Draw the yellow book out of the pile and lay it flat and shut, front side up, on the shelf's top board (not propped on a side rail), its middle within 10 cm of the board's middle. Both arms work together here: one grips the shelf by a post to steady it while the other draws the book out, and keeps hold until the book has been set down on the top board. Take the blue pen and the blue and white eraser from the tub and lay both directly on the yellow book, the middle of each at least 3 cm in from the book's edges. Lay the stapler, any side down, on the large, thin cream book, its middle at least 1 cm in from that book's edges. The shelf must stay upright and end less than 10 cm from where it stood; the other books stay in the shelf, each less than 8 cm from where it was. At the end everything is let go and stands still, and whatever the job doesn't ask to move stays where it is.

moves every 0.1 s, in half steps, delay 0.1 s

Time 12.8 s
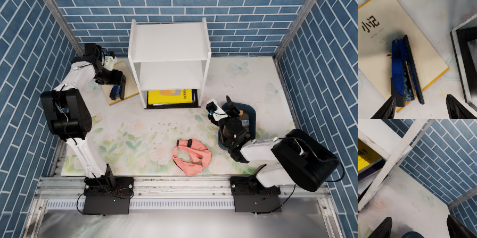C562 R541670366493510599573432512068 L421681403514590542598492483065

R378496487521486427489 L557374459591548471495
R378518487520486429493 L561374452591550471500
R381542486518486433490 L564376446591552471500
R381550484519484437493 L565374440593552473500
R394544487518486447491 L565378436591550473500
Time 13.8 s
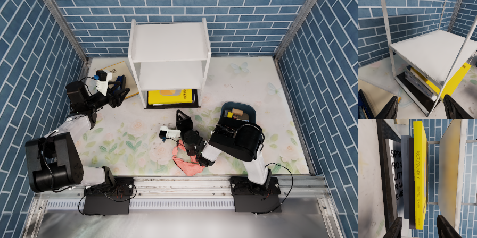C562 R494687359471510595496401509043 L439658378567519572574491434059

R496494500 L525452459535522490500
R496492500 L516468470523516493500
R496492500 L509476477518510496500
R496492500 L506480481514506498500
R496494500 L504484483510504501500
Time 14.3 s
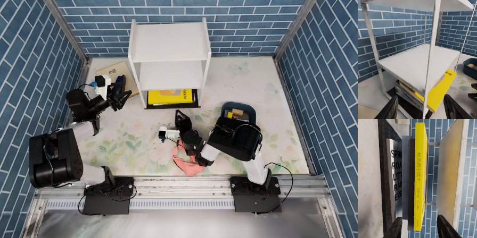C562 R494687359471509595493401508043 L443654373574504567567495426059

R498496498 L502486486508504501500
R498498500 L503488488506502501500
L503488488506502501500
L501490490506502501500
L501490490506502501500
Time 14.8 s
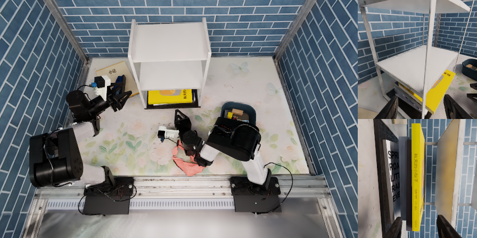C562 R493686359472508596495400506043 L443654372575503566566496425059

L501488494
L502492496
L502496500
hold
hold
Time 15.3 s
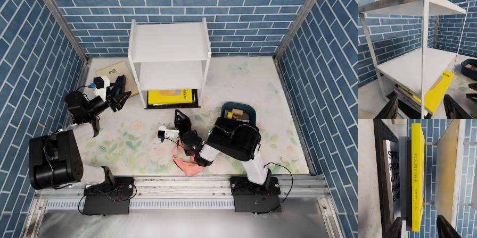C562 R493686359472508596495400506043 L443652371576501565565499424059

hold
R498502504 L504502503
R497502510 L509502505498502500500
R489502529502498500500 L522500515498508500500
R484504548506498499500 L535500526498512500500
R480506565508498499500 L547498537498516500500
R480504569508498499500 L549498542498518500500
R479498561506496499500 L545498539500516500500
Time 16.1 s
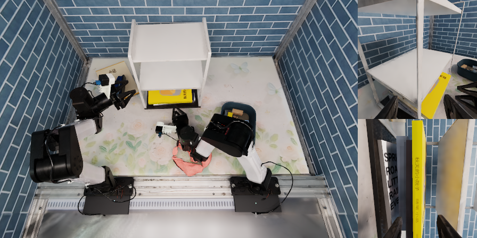C562 R491688367473505596495400504043 L449652374580501560560498420059

R480494553504494500500 L543500535498514500500
R481496545502494500500 L531502526498510500476
R485506542500496496500 L525500521500508500476
R488514534497496494500 L514502516498504500488
R493516527495496493500 L508502515
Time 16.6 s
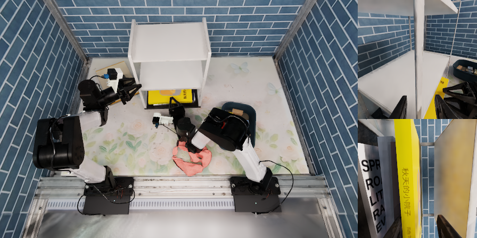C562 R487685377473500596498400500043 L455652378585501553553498415036

R498516516495496493500 L505500511
R499514510495496493500 L503500512
R499512506497498494500 L503502512
R501512506497498494500 L503502512
R501510506 L503504510498500500464
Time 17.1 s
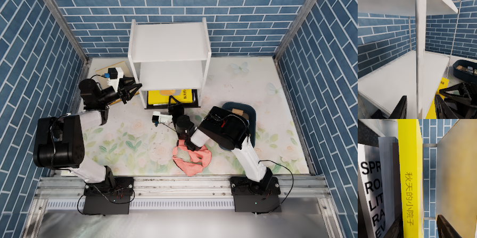C562 R486686379472502596497400501043 L456652379585501553553499415036

R501510506 L503506506498500500464
R501508506 L502504502500500500486
R503506506 L500504504496498498493
R500504502 L500504504496498498493
L500504502496498498493
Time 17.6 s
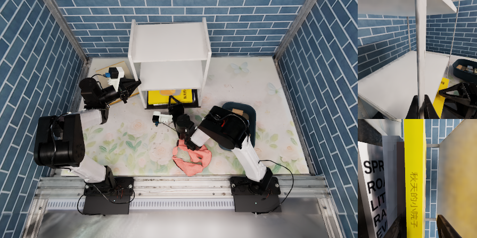C562 R486687379471503596495400502043 L456652379586501552552500414007

L500504502
L500504502
L500504502
L500504502
L500504502
L500504502
L500504502
L500504502
R502498500500500500460 L500504502
R502496500500500500460 L500504502
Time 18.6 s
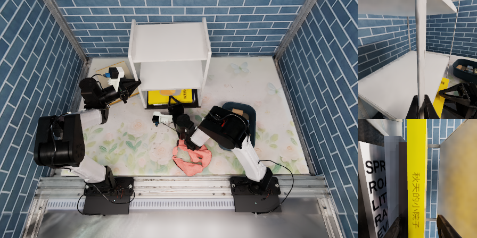C562 R486688379471504596495400502032 L456652379586501552552500414007

R502492500500500500480 L500504502
R502496500498500498485 L500504502
R502494500498500498485 L500504502
R502492498498500498485 L500504502
R501482490 L500504502
R502474482 L500504502
R501462460496500500490 L500504502
